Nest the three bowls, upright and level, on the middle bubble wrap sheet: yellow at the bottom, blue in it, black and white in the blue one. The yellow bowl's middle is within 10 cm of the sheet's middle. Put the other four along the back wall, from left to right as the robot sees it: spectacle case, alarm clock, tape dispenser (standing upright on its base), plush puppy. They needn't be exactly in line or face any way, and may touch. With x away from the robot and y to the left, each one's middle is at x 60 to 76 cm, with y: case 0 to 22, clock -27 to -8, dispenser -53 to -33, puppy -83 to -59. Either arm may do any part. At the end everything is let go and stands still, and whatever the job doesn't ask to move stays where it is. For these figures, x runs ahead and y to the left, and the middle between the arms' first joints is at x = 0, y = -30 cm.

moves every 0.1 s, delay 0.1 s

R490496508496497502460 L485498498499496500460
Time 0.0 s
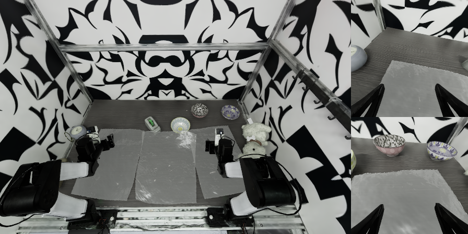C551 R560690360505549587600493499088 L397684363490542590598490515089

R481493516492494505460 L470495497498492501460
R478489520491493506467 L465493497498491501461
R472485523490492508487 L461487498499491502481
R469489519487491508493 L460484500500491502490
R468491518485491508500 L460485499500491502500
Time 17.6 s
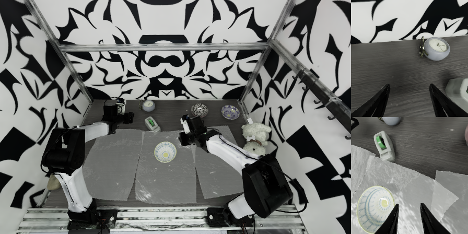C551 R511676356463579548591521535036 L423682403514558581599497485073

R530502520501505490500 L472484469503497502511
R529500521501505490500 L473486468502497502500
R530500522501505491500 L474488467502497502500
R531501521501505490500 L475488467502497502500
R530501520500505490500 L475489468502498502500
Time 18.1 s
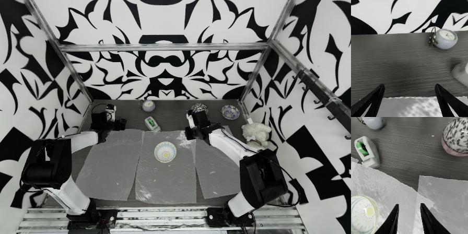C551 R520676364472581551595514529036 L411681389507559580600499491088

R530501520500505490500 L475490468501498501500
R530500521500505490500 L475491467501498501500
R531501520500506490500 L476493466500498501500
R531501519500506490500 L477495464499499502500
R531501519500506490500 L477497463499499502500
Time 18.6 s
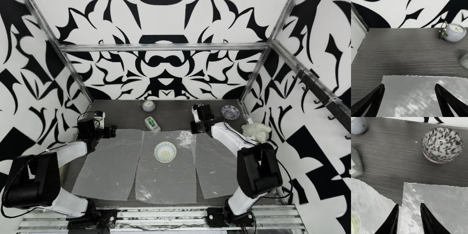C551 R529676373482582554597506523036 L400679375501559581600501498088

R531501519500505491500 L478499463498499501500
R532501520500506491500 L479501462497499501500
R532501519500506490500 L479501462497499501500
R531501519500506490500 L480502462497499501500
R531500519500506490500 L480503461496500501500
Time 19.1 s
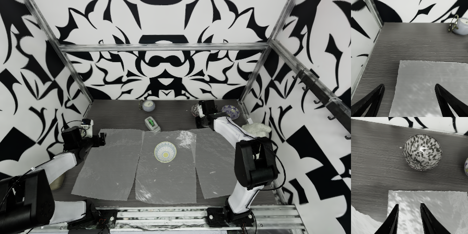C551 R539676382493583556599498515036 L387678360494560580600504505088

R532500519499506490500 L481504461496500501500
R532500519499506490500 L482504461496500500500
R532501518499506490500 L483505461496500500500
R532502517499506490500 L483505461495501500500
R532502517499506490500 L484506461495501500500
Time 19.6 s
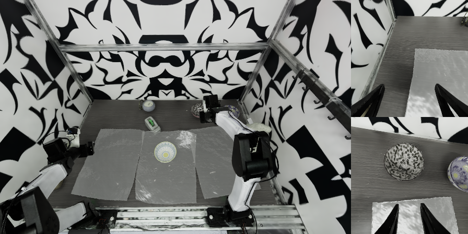C551 R548675390502582557599491509036 L376678347487561578599506512088

R533501518499506490500 L485506461495502500500
R533500518499506490500 L487507461496502499500
R533501517498506490500 L488507462496502499500
R533501517498507490500 L489507462496503498500
R533502517498507490500 L489506463496503498500
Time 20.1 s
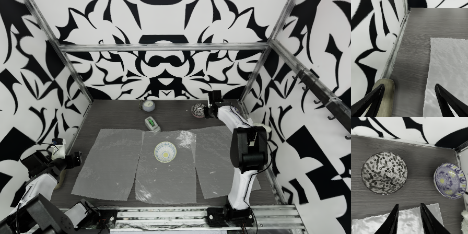C551 R557675399512581558599484502036 L364679332480564574598509518088

R532502516498507490500 L489504464497503499500
R533502515498507491500 L489501467498504499500
R532502513498506491500 L489497471499504500500
R529502511498506491500 L490495476500504500500
R526503508497505492500 L493496482500505500500
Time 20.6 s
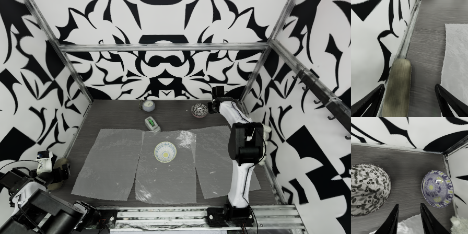C551 R566674407521579558597477495036 L355681316476567570597510523088

R519503504497504493500 L500497490500506499500
R517503502497503494500 L501496493501505498500
R517503502497503494500 L501495494501504498500
R517503503497503495500 L498495493502503498500
R517504502497504495500 L499496494502503498500
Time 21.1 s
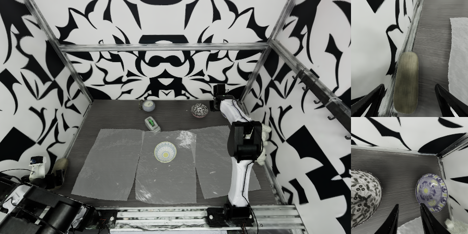C551 R570674411526578557596474492036 L351681310475568569597512523088

R516504500497504495500 L500496495502503498500
R515504500497503495500 L501495496502503498500
R515503500498503495500 L500494497502502498500
R515503501498503495500 L500495496502502498500
R514503500498503495500 L501495498502502498500
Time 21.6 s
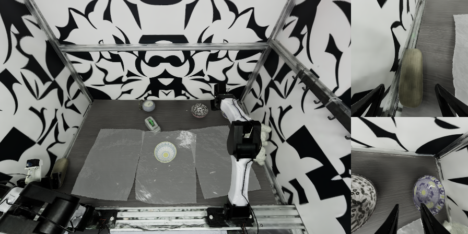C551 R573674412528577557595472491036 L349681307474569568596513523088

R512503500498503496500 L503495501502503498500
R511504498497502496500 L505495503503503498500
R510503497497502496500 L505495503503503497500
R510504497497502496500 L504495503503502497500
R510504497497502496500 L504495503503502497500
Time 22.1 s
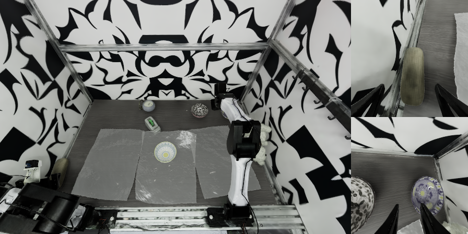C551 R573674413529577556595471490036 L348681306475569568597513522088

R509503497498502497500 L504496503503501498500
R506502498 L503497502
R503501499 L502499501
hold
hold
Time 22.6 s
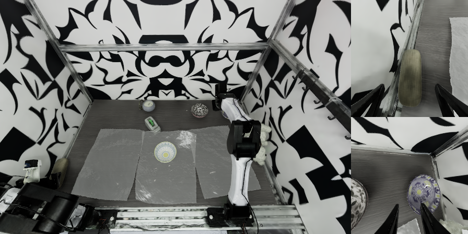C551 R576675412533577554594468489036 L349680307477568570597511521088

hold
hold
R503513503 L497513506500498500500
R506523505 L496524512500496500500
R509531507 L495533515500495500500
R507527504 L496527511499495500500
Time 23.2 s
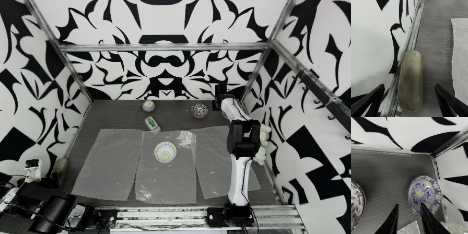C551 R577678413533577554594467489036 L349683309478567571597509522088

R505524504 L490520507498495502500
R502518506 L487516506499496504500
R502516507 L490520507498497503500
R502517505 L494521505498498502500
R502517503 L495517505498498502500
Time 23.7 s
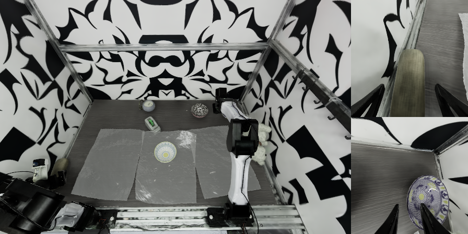C551 R580685415534577554593466488036 L348691313477567570597508524088

R501515502 L495514503498498502500
R500514502 L496514503498498502500
R500514502 L497514502498498502500
R500515502 L498515502
R499514501 L499514502
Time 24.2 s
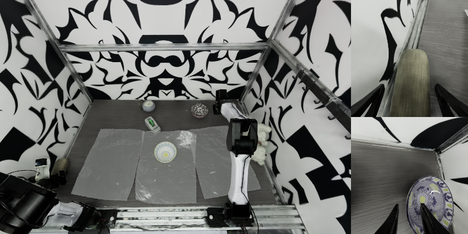C551 R581688416535577554593466488036 L346694315476567570596509525088

R498512500 L500511501
R498509500 L501508500
R497507500 L501507499
R497507500 L502508498
R497507499 L502508498
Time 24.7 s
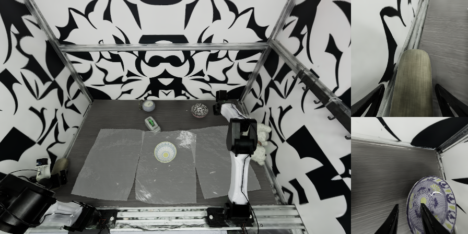C551 R581690416535577554593466488036 L345695315475566571596510525088

R498507499 L502508498
R499504499 L502507498
L501505499
L500502499
hold
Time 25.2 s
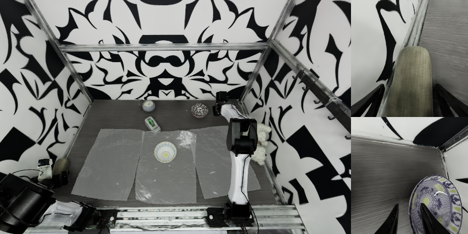C551 R581692416533577554594468489036 L346697315474568569596511526088

hold
hold
R500500500500500500464 L500500500500500499460
R500500500500500500464 L500500500500500499460
R500499500500500500485 L500500500500500499460
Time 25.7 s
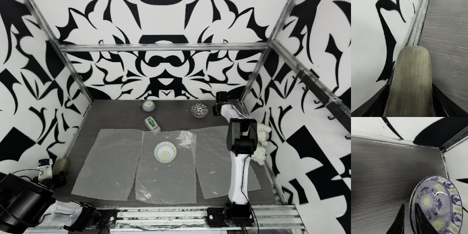C551 R581692416533577555594468489011 L346697315474568569596511526068

L500500500500500499460
L500500500500500499460
L500500500500500499460
R500492498 L503494500
R500483496 L505487500
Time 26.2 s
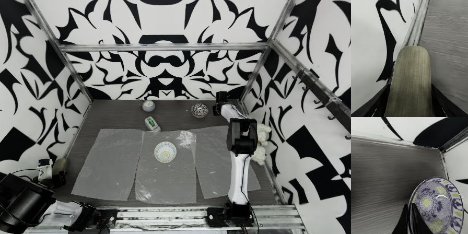C551 R581692416532577555594468489006 L346697315474568569596511526067

R500468494 L510477500
R500454491 L512467501
R500443491 L510462502501501503490
R500432494503501500496 L508464502
R501433501507501499496 L505477501
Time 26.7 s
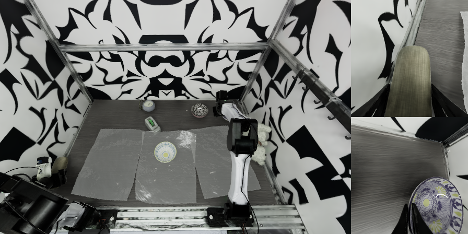C551 R580691412531582548595468493006 L350690314475568568596510526067

R502439505510501499496 L503487501
R502450505510501499496 L500492502
R502458505509501499496 L498491503
R502461505508501499496 L496489504502500504490
R502461506509501498496 L495489503502500504490
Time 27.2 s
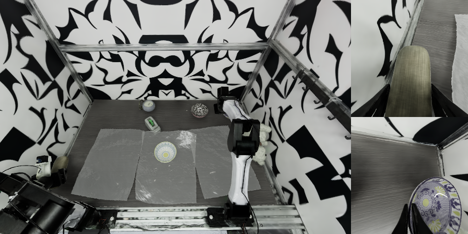C551 R580684411531582548595468493006 L352688314477570567596507526067

R502462507509501498496 L495490503502500504490
R502468507508501499496 L496493502501500503490
R502480506505501499496 L498497501
R502494503 L498499501
R502505500
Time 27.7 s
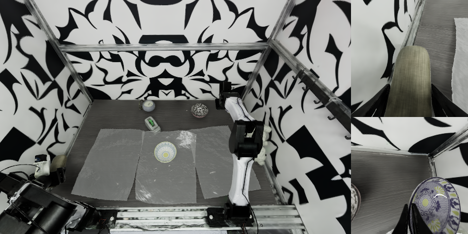C551 R580673413531578555595469490006 L351685315475568568596510526067

R502508499
R502509499
R501508499
R501508499
R500508499
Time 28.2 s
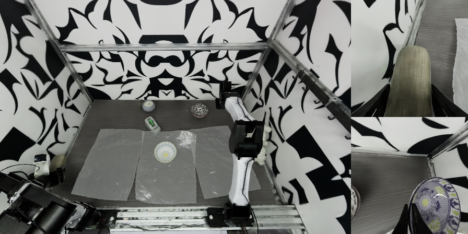C551 R581673413532577555594468489005 L351685315474568569596511526067

R500508499
R500508500
R500508500
R489506490499496500496 L504501512500501499490
R477504480499491499496 L507501525
R470500474499488499496 L508501532500502499490
R464480476503485499496 L505500534
R458463483509483500496 L501498534
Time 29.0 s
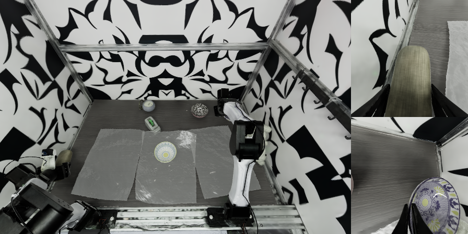C551 R578683404531582548594467496005 L355686323478569569597510521067

R457460485510482501496 L500496535501497501490
R458467482508482502496 L499495535502497501490
R458475479506482502496 L498495536502497501490
R459482477504482501496 L498496535501497502490
R457483476504481501496 L499496537501497502490
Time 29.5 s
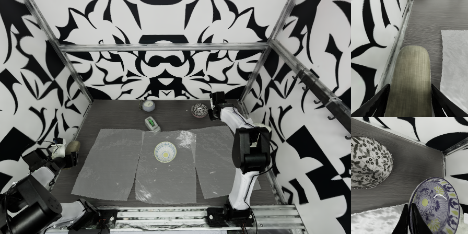C551 R564675395522580556594466511005 L359686337481569570598509518067

R456480476504481502496 L499496537501497502490
R458479477505482502496 L499496536502497502490
R458479476505482502496 L499496536502497502490
R458480475505481502496 L500496537502497502490
R459482475504482502496 L500496537501497501490
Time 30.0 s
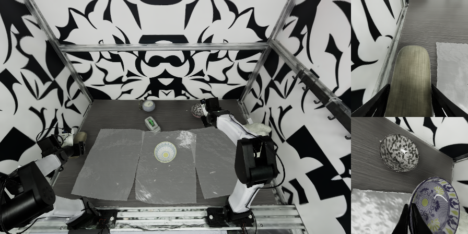C551 R550673384512580559590466528005 L363686352482569570598509516067

R458483474503481502496 L500495538501498501490
R457483473503481502496 L500496538
R458485472503482502496 L501498536
R459486470502482502496 L503500535500498501490
R459486469502482502496 L503500535500499501490
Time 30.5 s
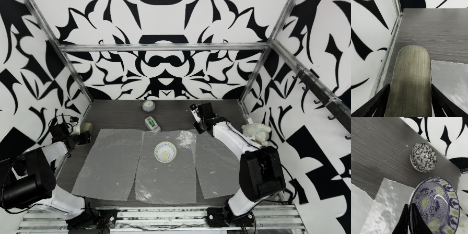C551 R536670374500579561583466544005 L366685368483569571598509515067

R461487470501482502496 L502500535
R461489468501482502496 L503501535
R460491466500482502496 L504503534499499501490
R462492465500483502496 L504504532
R461493465499482502496 L504505532
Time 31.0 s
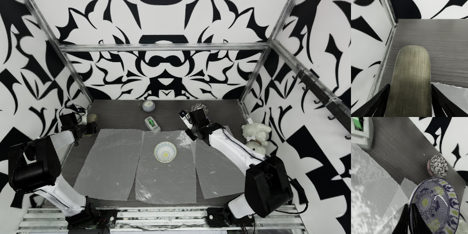C551 R522667363489578561573465558005 L370684384484567572599510513067

R462493465499482502496 L504505533498499500490
R463495465499483502496 L504505533
R463496464499483501496 L505505533497499500490
R463498463499482501496 L505506533497499500490
R464497465500482501496 L505506531497499500490
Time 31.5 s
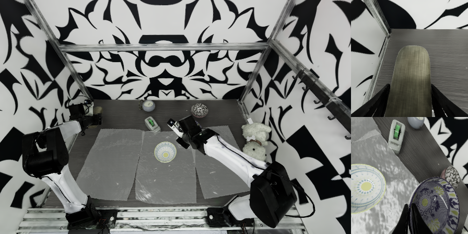C551 R508666352478579557561465571005 L373683400486566573599510510067

R465498464500482502496 L505508531497499500490
R464498464500482502496 L505509531496499500490
R464498465500483502496 L505509531496500500490
R463499466500482503496 L505509531496500500490
R463502467500481503496 L506510531496500500490
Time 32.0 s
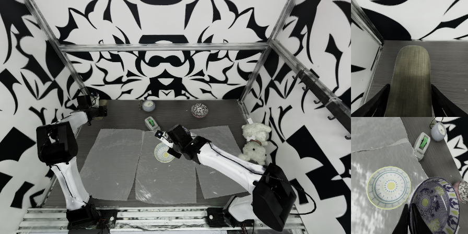C551 R495668340468580551546465582005 L377683415488566574599509508067

R464504468499481503496 L505511530496499501490
R467513472500484503496 L505518527496499501490
R471521478500487502496 L504524522495499501490
R476527482499490502496 L502528517495499500490
R480524486499492502496 L500527513495499500490
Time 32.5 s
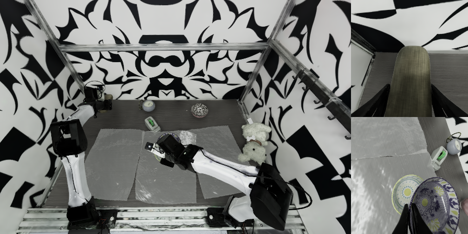C551 R484673330460580545532466588005 L381685429489566575599510506067

R484517491500494503496 L498525506496498500490
R486511494501495504496 L497521502497498501490
R489510496501496504496 L497518500498498501490
R491510496500496504496 L497517500
R492509496500497503496 L497518500
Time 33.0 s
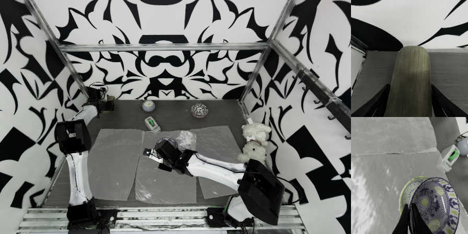C551 R482680328459580544529466589005 L382691432490568573599509506067

R492509496500497503496 L496518501
R492509496500496503496 L496520501
R492509495500496503496 L497521500
R493506495499496502496 L497519499
R494504495499496502496 L497515499
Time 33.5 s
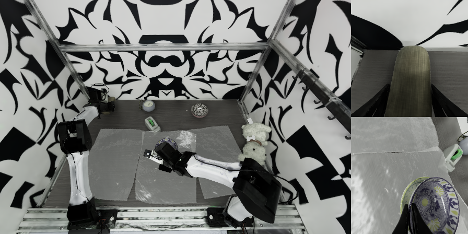C551 R481683328458579545529465589005 L382693432490568573599509506067

R495503494499497501496 L497513499
R495503494499497501496 L497514498
R495503494499496501496 L496514498
R495503494499496501496 L496514498
R496503494499497501496 L497514498
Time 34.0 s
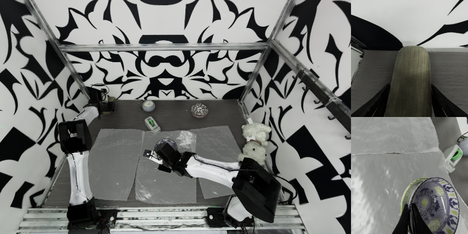C551 R481683328458579545529465589005 L381694433489567573599509506066

R497503495499497501496 L498511497
R498502496 L499505498
R498500499
L499496502
L500497501
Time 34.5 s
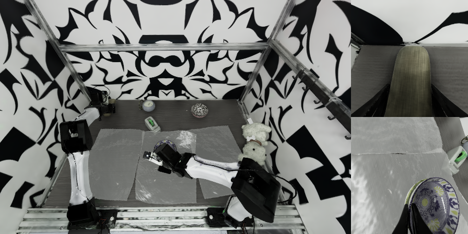C551 R480685327456579542527467590005 L381697432488569571599510507066

L500497501
L500497501
L500497501
L500497501
L500497501
L500497501
L500497501
R500499501500501500526 L500497501500500500523
R500499501500501500526 L500497501500500500523
R500499500500501500519 L500497501500500500520
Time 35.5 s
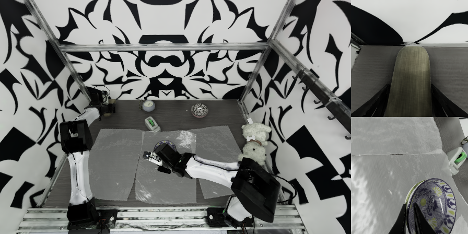C551 R479684327455578543527466590020 L381697432488569572599510507078

R502501499
R503502499 L500503498
R503502498 L501503498
R507485495 L502494493
R510468492 L503484488
R518463503498504501500 L505477483
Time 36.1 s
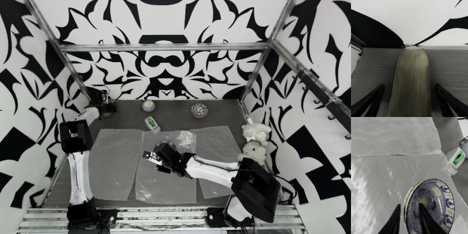C551 R480683327456579543527466590030 L381696432488568572599510507088

R524464515497509504500 L506468478
R530479520495511503500 L506459480
R534494524492513503500 L507461478
R531498523492512505500 L508469474501501500500
R528497524492512507500 L509478471
